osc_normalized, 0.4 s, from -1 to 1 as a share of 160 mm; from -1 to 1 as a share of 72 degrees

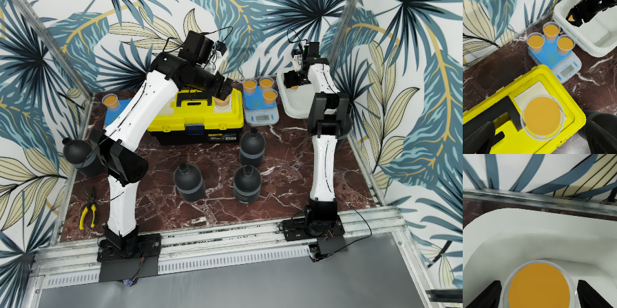R 635 -380 69, 58 8 -81, 14 -99 1, 74. L 424 -32 284, 51 -41 -75, -62 -78 0, 90. Camera -181 -28 852, 51 -4 -86, -10 -99 -2

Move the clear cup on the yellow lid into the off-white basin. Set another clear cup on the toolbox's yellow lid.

[-0.032, -0.017, 0.119, 0.000, 0.000, 0.000, -0.66, 0.141, 0.355, 0.012, 0.004, 0.001, 0.037, -0.99]
